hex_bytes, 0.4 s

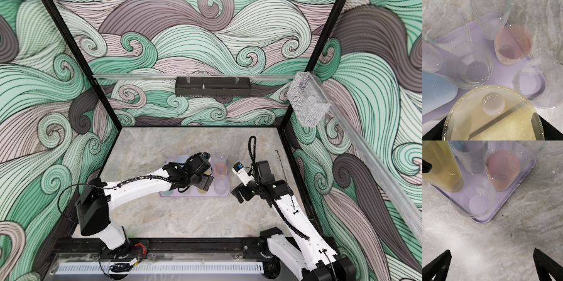R 137 731 352, -36 82 44, 77 0 64, 96. L -41 733 402, 27 82 50, 87 0 -49, 83. Camera 879, 0 76 65, 100 0 0

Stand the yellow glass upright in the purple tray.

8008008008008028090007C77FB85A800800800417
